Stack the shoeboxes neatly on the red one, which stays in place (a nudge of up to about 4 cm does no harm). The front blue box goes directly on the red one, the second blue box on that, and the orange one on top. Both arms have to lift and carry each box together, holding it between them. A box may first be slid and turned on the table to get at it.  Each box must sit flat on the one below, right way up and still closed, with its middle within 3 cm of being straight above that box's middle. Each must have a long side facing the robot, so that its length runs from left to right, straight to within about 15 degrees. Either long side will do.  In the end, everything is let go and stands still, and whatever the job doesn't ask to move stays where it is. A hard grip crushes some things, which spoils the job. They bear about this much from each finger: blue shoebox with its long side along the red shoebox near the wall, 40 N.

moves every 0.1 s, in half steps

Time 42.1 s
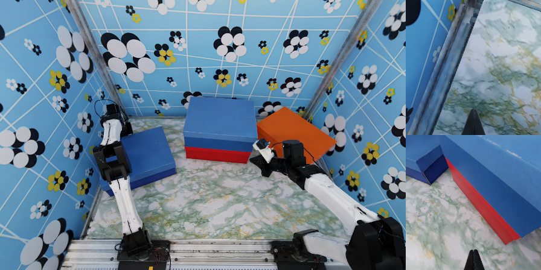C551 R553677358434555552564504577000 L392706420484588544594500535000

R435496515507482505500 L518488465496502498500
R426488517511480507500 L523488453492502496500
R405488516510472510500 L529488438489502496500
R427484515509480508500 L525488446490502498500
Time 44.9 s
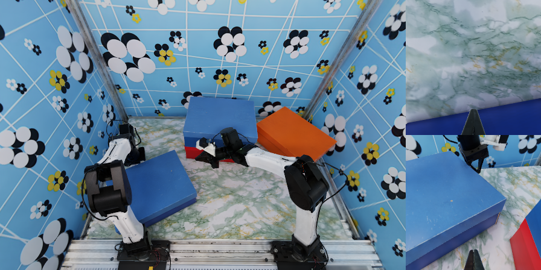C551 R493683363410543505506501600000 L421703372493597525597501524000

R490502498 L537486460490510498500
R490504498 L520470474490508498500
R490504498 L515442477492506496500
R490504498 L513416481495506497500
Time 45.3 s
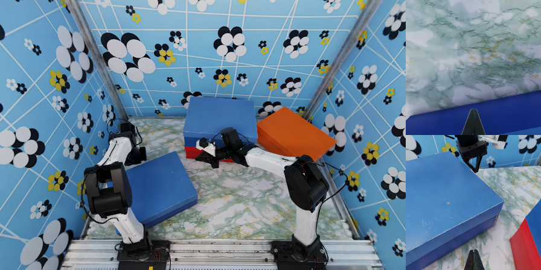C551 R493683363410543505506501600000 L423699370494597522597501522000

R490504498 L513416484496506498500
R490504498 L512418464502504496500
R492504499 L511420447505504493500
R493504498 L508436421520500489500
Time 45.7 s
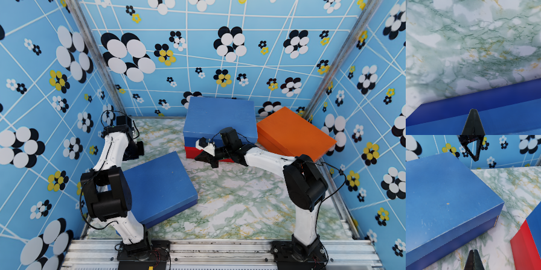C551 R492684364410543504505501600000 L423689370495597523598500522000

R496502495 L499452408530498486500
R496500495 L501478419525498487500
R496500495 L503490431530500486500
R497500497 L503496441537502485500
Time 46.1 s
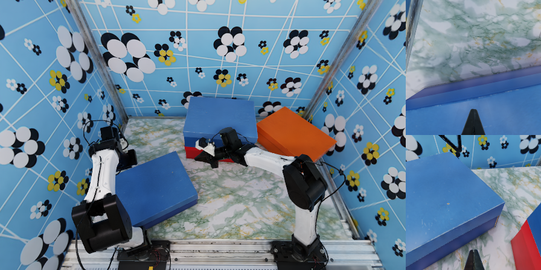C551 R492684364410543504505502600000 L421683357498594535596492527000

R497500497 L507500445534502488500
L502490442540502488500
L504486445547504488500
L508494450540504488500
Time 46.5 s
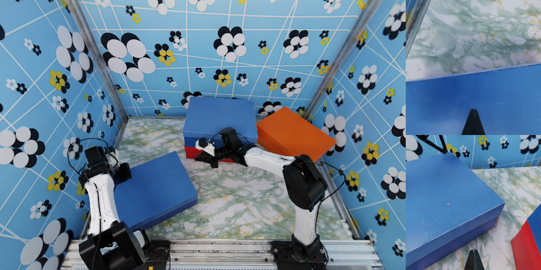C551 R492684363410543503505502600000 L418684343502586552592479532000

L508492444542506489500
L511490444545508489500
L511496450538508490500
L517494445541510490500
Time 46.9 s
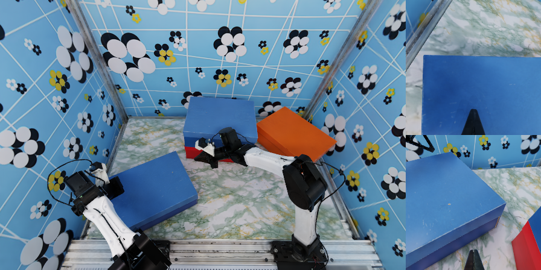C551 R492684363410543503504502600000 L414683333501575566589469534000

L524494444544514487500
L525500446538512487500
L534496454538516490500
L542494466539522491500
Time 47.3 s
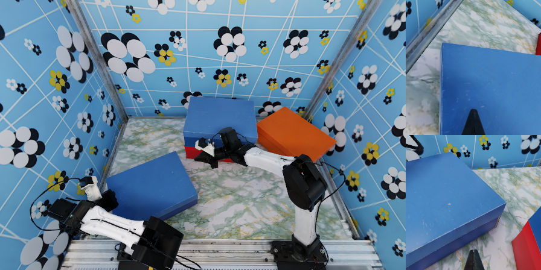C551 R492684363410543503504502600000 L411683323501564577586460532000

L538494464539516491500
L539496478532516492500
L542490489530516496500
L541486493527514498500
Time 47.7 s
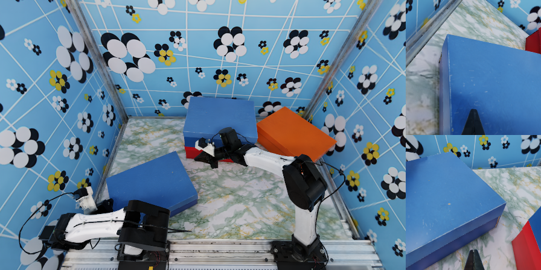C551 R492684363410543503504502600000 L411684317506556583585453526000

L534486491526508497500
L529486492524506498500
L529484494523506497500
L527484496523504497500
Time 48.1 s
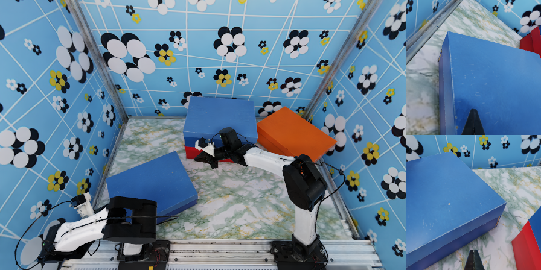C551 R492684363410543503504502600000 L411685313507551586584451522000

L526482497522504495500
L525482503520502496500
L525482508517502496500
L524482511513502497500
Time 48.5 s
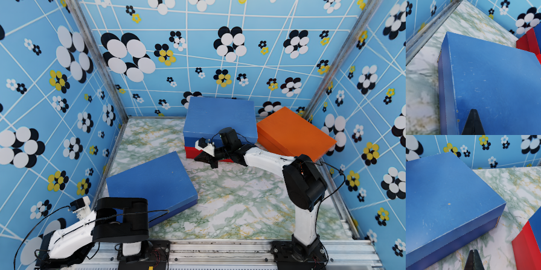C551 R492684363410543503504502600000 L412684311508547588585451519000

L524484514513500494500
L523484512512498493500
L523484512511498491500
L523484512512498490500
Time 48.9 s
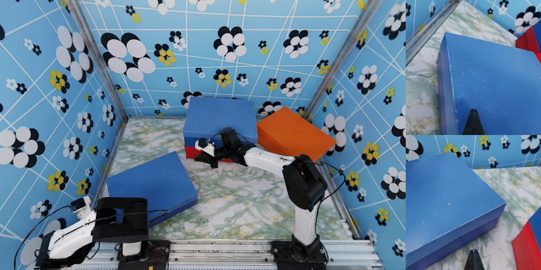C551 R492684363410543503504502600000 L412684311508547588586452518000

L521484514512498490500
L520486512511498491500
L520486512511498491500
L520486512511498491500
L520486512511498491500
L520486512511498491500
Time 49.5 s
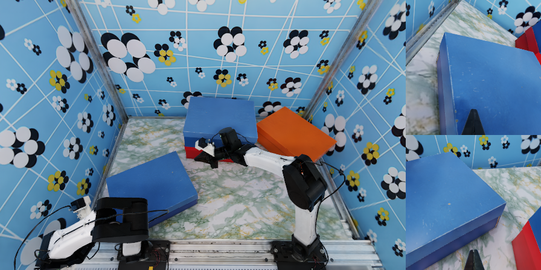C551 R492684363410543503504502600000 L412684311508546588586451517000

L520486512511498491500
L519486510511498491500
L515488509508498494500
L507492505
